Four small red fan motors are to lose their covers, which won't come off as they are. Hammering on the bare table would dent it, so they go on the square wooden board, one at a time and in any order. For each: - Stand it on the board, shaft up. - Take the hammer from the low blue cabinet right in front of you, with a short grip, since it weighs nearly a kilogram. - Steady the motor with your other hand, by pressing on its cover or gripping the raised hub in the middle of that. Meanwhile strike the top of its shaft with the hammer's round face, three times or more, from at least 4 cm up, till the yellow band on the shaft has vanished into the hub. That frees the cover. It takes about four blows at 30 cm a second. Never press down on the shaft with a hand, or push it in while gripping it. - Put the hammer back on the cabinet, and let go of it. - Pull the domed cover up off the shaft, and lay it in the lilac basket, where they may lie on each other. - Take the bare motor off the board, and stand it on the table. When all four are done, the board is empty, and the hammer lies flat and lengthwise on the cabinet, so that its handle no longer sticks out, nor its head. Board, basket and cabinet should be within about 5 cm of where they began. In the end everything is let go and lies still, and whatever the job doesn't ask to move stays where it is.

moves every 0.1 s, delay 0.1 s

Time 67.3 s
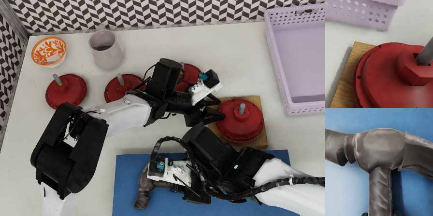C562 R493689297438579504507500600019 L526697349588547504516479403050

R503511498 L496515497496498505500
R502508498 L496515497496498505500
R502504499 L496515497496498505500
R503504498 L497515496496498505500
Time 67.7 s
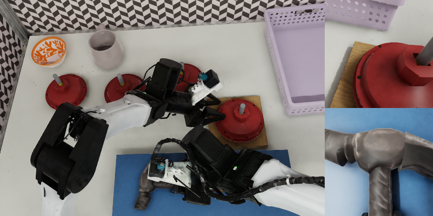C562 R493691297438579504507500600019 L526697349588547504516479403050

R503504498 L496515496496498505500
R503505498 L496515497496498505500
R503504498 L496515497496498505500
R503504498 L496515497496498505500
R503504498 L496515497496498505500
R503504498 L496515497496498505500
R503504498 L497515496496498505500
R503504498 L497515496496498505500
R502504498 L496515497496498505500
R502504498 L496515497496498505500
R502503498 L496515497496498505500
R502503498 L496515497496498505500
R502503498499500499540 L496515497496498505500
R502503498499500499540 L496515497496498505500
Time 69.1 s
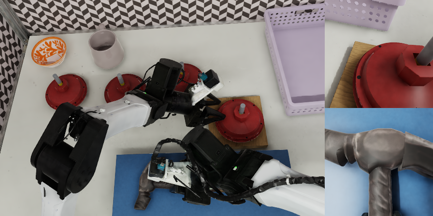C562 R493691297438578504506500600023 L526697349588547504516479403050

R504505498499500498532 L497515496496498505500
R509510497498501494500 L497515496496498505500
R511511497498501493500 L496515497496498505500
R511511497498501494500 L496515497496498505500
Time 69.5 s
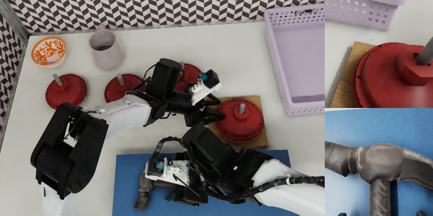C562 R491689297434575504505500600060 L526697349588547504516479403050

R509510498498501494500 L496515497496498505500
R507508499499501495500 L496515497496498505500
R505485500500501497500 L496504497496498505500
R503462501 L497492497496498505500
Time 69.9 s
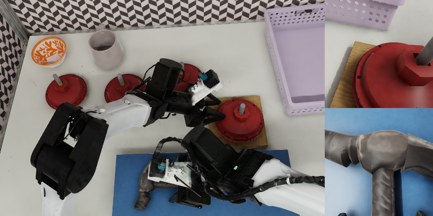C562 R493691296438578502506502600060 L526697349588547504516479403050

R509453508502504501500 L496481496497499505500
R515453514503508503500 L495469496499499504500
R526470516502513502500 L490459495503501504500
R529484517501516502500 L488448495508504502500
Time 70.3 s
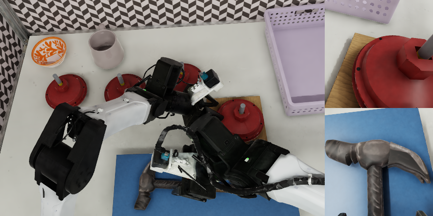C562 R496679299437578507511500599060 L523699348584554503519475405050

R529492518501519502500 L487432498516507498500
R530497518501521503500 L486423502521509495500
R518496515502515503500 L493424508521507491500
R516494518504516505500 L491427507521508490500
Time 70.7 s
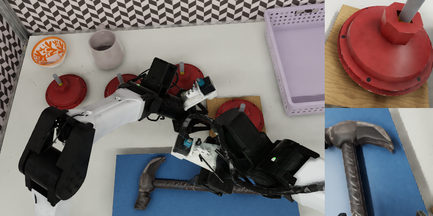C562 R507678303440578518529500596060 L516697343577564498517477404050

R518492521505519506500 L489431505521509491500
R525493524505523506500 L484431502521509491500
R526491526506525507500 L480429501521508491500
R526490528507526507500 L490434502518506489500
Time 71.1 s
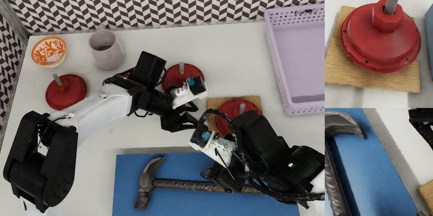C562 R515679308443577530546499589060 L508692342575566498511484402050

R526491528507526507500 L500441504516505489500
R527490529507526507500 L509448506514504488500
R527490529507526507500 L511450507513503488500
R528489529507525507500 L512449508513502487500
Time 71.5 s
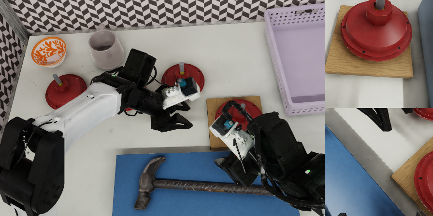C562 R525679314451574546567498574060 L504689340574567498508488401050

R528489528507525507500 L512449509512502487500
R527489527507522506500 L512451509512502487500
R523490524507519506500 L511459508510502489500
R519490521506515505500 L508470508508501492500
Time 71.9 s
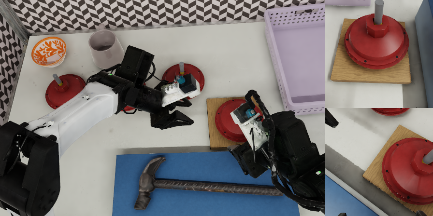C562 R534679321461571558582499557060 L505682341578563500506493400050

R511490516506510504500 L506482506505500495500
R509489514506507504500 L503493504
R507490513506506504500
R508490512505505503500
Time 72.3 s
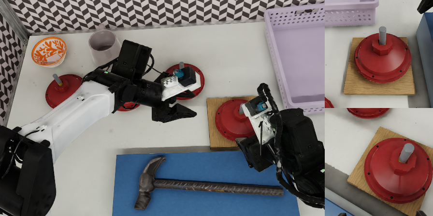C562 R539679324466570563587499549060 L507676343581558503505499400050

R506490512505505503500
R506490511505504503500
R506490512505504503500
R506490512505504503500
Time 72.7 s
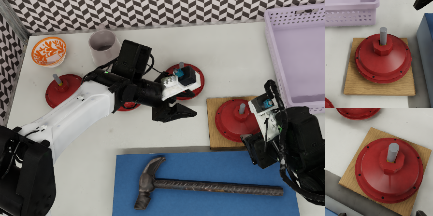C562 R542679326468569564589499545060 L507676343582558504505499400050

R503491510505503503500
R499491508505502503500 L499502500
R498491507505501503500 L499502500
R498492507504501503500 L499502500
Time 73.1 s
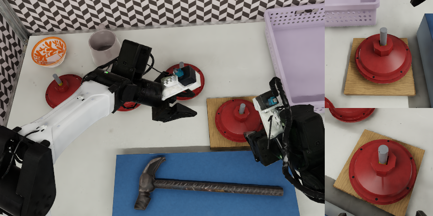C562 R543679327469569566590499543060 L507676343582558504505499400050

R498492506504501503500
R498492506504501502500
R498493505504501502500
R498495504503500502500
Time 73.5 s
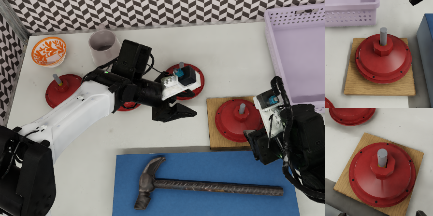C562 R543678328469567567591500542060 L507676343582558504505499400050

R499497502
R499498501
hold
hold
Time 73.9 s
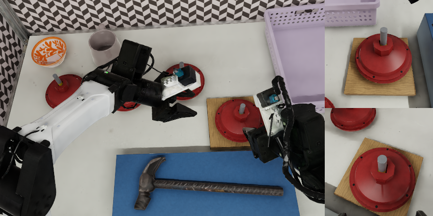C562 R543677329468565569591500542060 L507676343581558504505499400050

hold
R498505507500500499516
R495511515500500499516
R493517522499500499509
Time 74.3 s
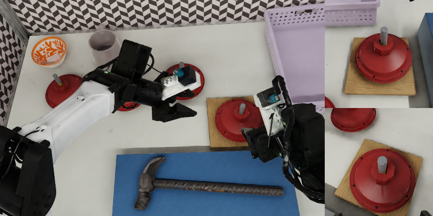C562 R542677329468565569591500542071 L507676343581558504505499400050

R491520525
R490514528
R488508530503500501500
R488505531504500502500
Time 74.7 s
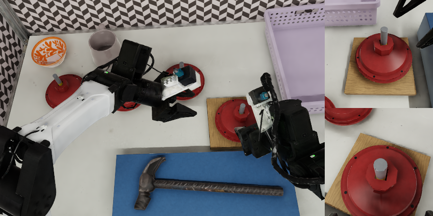C562 R541686334470569566591500541076 L507676343581558504505499400050

R490505527504500501500
R491505523503500501500
R493501518503499501500
R494500516
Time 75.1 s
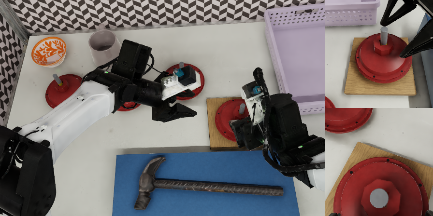C562 R538689340469567567591500541076 L507676343581558504505499400050

R494501515
R493503514
R493504513
R493505513
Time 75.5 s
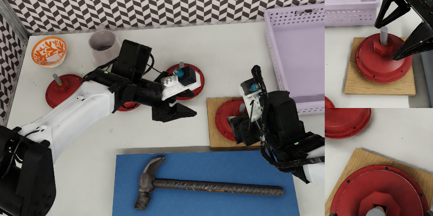C562 R538690343469566568591500541076 L507676343581558504505499400050

R493504513
R494503511
R495502508
R495500507
